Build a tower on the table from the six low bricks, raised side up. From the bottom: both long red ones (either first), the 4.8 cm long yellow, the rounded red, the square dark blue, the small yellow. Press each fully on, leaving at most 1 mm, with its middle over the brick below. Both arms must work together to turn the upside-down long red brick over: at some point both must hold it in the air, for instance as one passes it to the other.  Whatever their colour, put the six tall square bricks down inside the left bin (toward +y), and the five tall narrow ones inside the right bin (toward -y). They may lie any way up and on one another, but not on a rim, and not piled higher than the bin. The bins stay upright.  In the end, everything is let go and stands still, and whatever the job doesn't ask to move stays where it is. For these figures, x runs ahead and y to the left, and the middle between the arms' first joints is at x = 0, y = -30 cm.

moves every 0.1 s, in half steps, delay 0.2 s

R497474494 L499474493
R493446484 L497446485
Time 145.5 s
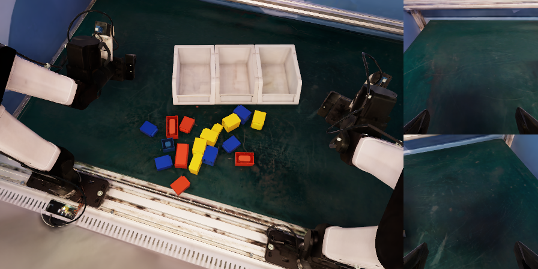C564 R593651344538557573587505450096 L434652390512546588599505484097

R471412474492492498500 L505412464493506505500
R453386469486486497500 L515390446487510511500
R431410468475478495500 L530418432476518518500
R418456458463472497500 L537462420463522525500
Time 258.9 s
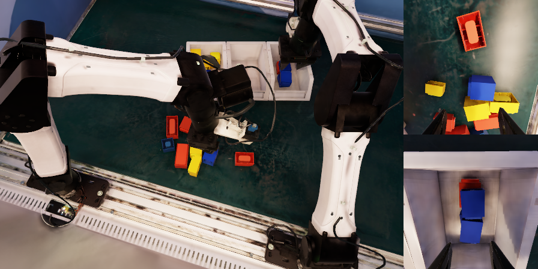C564 R559654379500599513600500499041 L504653319518598499472504404058

R499446497509500500500 L497526480494510503500
R498444499509500500500 L496528479493508505500
R498446499509500500500 L493526480494508506500
R498448499509500500500 L490524481493506508500
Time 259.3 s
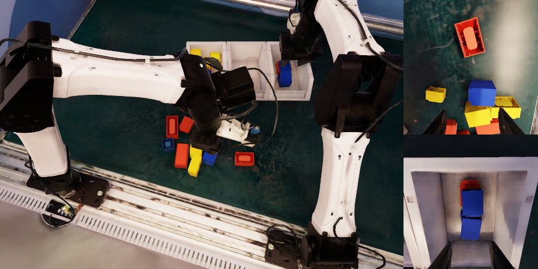C564 R559652380500599514600500499041 L505654319519598499470505405058

R499452497507500499500 L488520481494504506500
R499454495507500499500 L487518483494504506500
R499456497507500499500 L487516483494504506500
R498466499 L486516485494504506500
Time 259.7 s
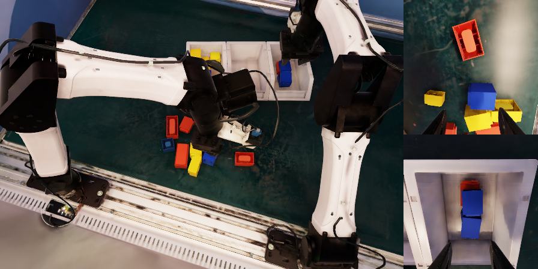C564 R559650380500599515600500499041 L505655318519598499469505405058

R498484499 L486516485494504506500
L485514489494502506500
R501510498 L490510494497502505500
R501510498 L493506496
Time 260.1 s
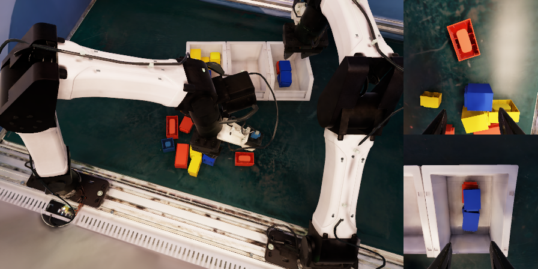C564 R559644380500598518600500499041 L504656317517598497468502405058

R500510500 L494504499
R500510500 L496502500
R500510500
R500510500
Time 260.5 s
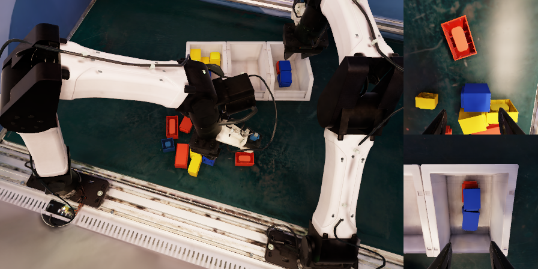C564 R559644380500598518600500499041 L504657316516599496467501406058

R500508500
R500508500
R500508500
R500508500 L505514496499500497500
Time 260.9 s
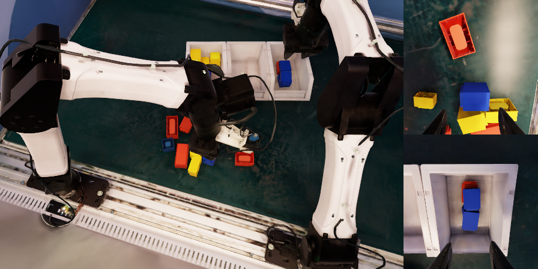C564 R559644380500598518600500499041 L503657316515599496467501406058

R500508500 L509530492499502495500
R500508500 L509536492
R500508500 L512534495
R500508500 L516524500501500494500
R500508500 L517520503502500492500
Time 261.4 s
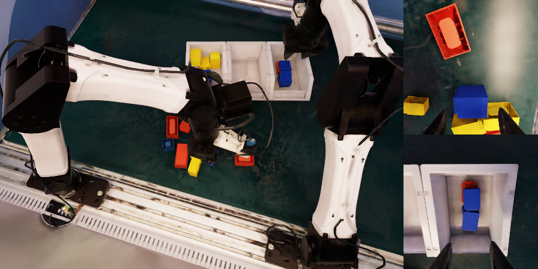C564 R559644380500598518600500499041 L502662315514599494466499406058

R500508500 L515522502501500494500
R500508500 L511524501
R500506500 L511522501
R500504500 L508522502
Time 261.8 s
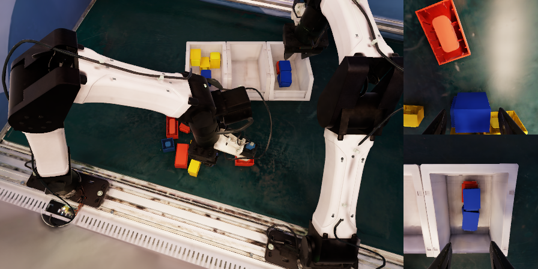C564 R559645380500598518600500499041 L503666315515599494466500406058

L509512500
L511506501
R501496503 L512500502
R501496503 L511498501
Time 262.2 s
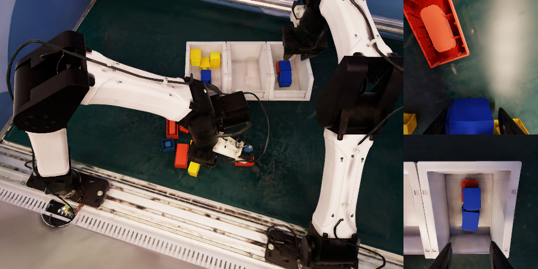C564 R559646379500599517600500499041 L502669315515599495466500406058

R499496502 L509498500
R499496502 L509500500
R499496502 L506500501501500498460
L504500500501500498460
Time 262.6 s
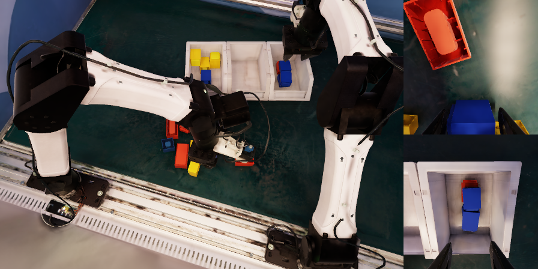C564 R559646379500599517600500499041 L503669315516599495466501406058

L500500500500500500460
L498500499499500502460
L494486499498500503460
L492472498
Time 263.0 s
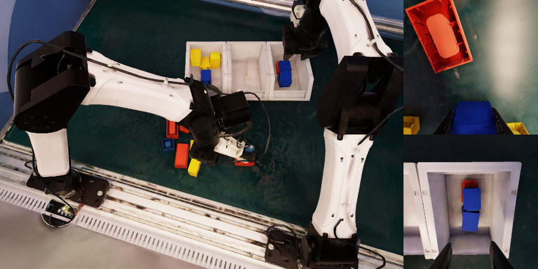C564 R559646379500599517600500499041 L504669315517598495466501406042

L494436499
L496400500
L501360505501496498490
L501334510502492497490
